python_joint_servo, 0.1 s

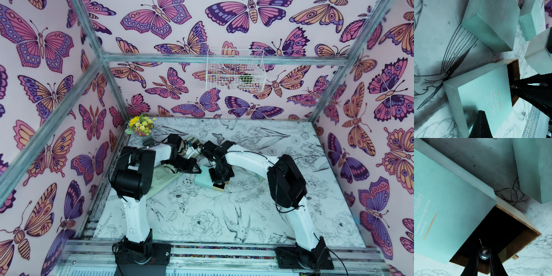R joints 47 128 103 -65 1 30, 295 7 40, -1 -1 -100, 29 -96 0, 16. L joints -11 114 68 -34 48 8, 343 108 48, -3 -76 -65, -38 -60 71, 0. Camera -120 68 861, 64 1 -77, 2 -100 1
right.servo_j([0.812, 2.240, 1.796, -1.133, 0.013, 0.524])
right.gripper.move(0.016)
left.servo_j([-0.190, 1.985, 1.180, -0.586, 0.841, 0.139])
left.gripper.move(0.000)

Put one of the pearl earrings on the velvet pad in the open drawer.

right.servo_j([0.815, 2.240, 1.797, -1.133, 0.013, 0.526])
right.gripper.move(0.027)
left.servo_j([-0.188, 1.988, 1.181, -0.604, 0.809, 0.136])
